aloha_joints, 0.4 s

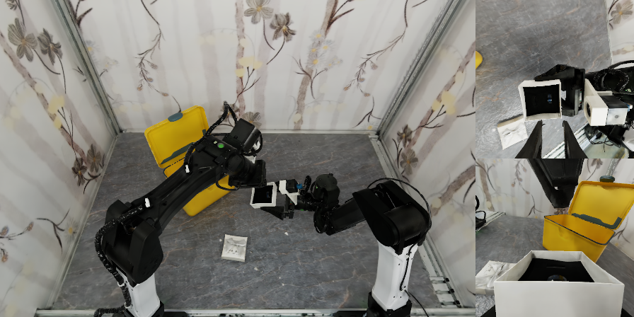R joints 20 114 41 66 -61 -16, 336 -24 123, 16 98 -8, 98 -14 16, 68. L joints -36 102 98 -56 18 -31, 324 2 221, 20 -52 -83, -25 -85 47, 23. Camera -137 79 879, 64 -1 -77, -1 -100 1
[-0.629, 1.779, 1.705, -0.972, 0.321, -0.545, 0.25, 0.347, 1.993, 0.712, 1.154, -1.058, -0.276, 0.72]

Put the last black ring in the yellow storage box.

[-0.626, 1.812, 1.702, -0.981, 0.318, -0.559, 0.25, 0.347, 1.993, 0.712, 1.154, -1.058, -0.276, 0.68]
